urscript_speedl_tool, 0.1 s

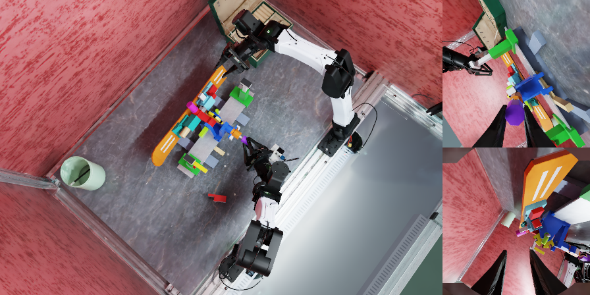R 3 1114 504, -72 54 -44, 70 51 -50, 33. L 99 1192 264, -47 23 86, -33 85 -41, 24. Camera 1323, 0 98 20, 100 0 0

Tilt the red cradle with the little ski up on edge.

speedl(in_tool([0.061, -0.017, -0.017, 0.29, 0.29, -0.32]), a=5) # right
rq_move(45) # right
speedl(in_tool([0.000, 0.000, 0.000, 0.00, 0.00, 0.00]), a=5) # left
rq_move(255) # left
